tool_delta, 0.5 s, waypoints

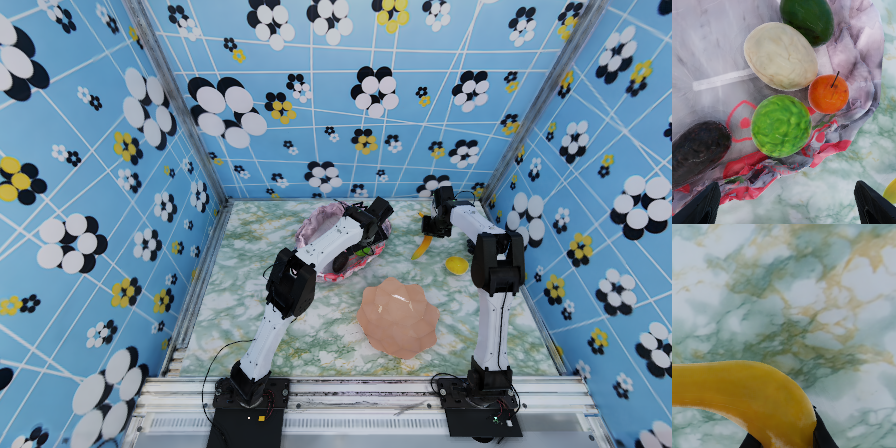R 354 841 650, -2 93 36, 98 8 -15, 24. L 91 768 555, 6 90 43, 91 -23 34, 92. Camera 888, 0 77 64, 100 1 0

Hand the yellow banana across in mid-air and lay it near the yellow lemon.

R486504522499496503476 L499496503501500500501
